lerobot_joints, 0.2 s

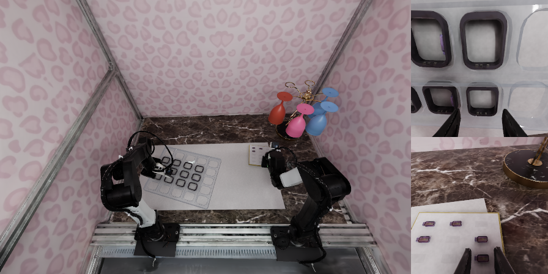R joints 12 104 27 46 17 9, 403 -263 36, 87 -10 -49, -11 -99 1, 27. L joints 13 96 57 -49 0 118, 277 366 38, 3 -1 -100, -96 26 -3, 48. Camera -117 36 887, 60 6 -79, 4 -100 -5
{"right_j1.pos": 12.3, "right_j2.pos": 103.7, "right_j3.pos": 27.1, "right_j4.pos": 46.4, "right_j5.pos": 16.9, "right_j6.pos": 9.1, "right_grip.pos": 29, "left_j1.pos": 13.2, "left_j2.pos": 95.6, "left_j3.pos": 56.9, "left_j4.pos": -48.9, "left_j5.pos": 0.4, "left_j6.pos": 118.3, "left_grip.pos": 51}

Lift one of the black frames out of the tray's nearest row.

{"right_j1.pos": 12.3, "right_j2.pos": 103.8, "right_j3.pos": 27.1, "right_j4.pos": 46.6, "right_j5.pos": 16.9, "right_j6.pos": 9.2, "right_grip.pos": 31, "left_j1.pos": 13.1, "left_j2.pos": 95.7, "left_j3.pos": 56.8, "left_j4.pos": -48.6, "left_j5.pos": 0.2, "left_j6.pos": 118.3, "left_grip.pos": 51}
